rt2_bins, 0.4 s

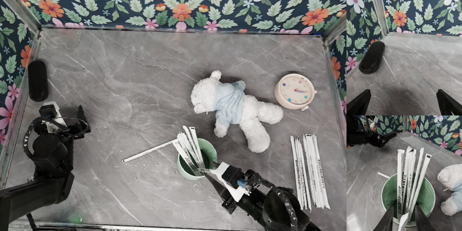R 202 -92 184, 58 71 -40, 78 -63 1, 31. L 374 353 90, 92 26 -29, 25 -97 -6, 96. Camera 156 0 762, 31 2 -95, 4 -100 -1

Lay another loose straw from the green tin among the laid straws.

0 128 129 128 128 128 128 184 128 128 128 128 128 128 0
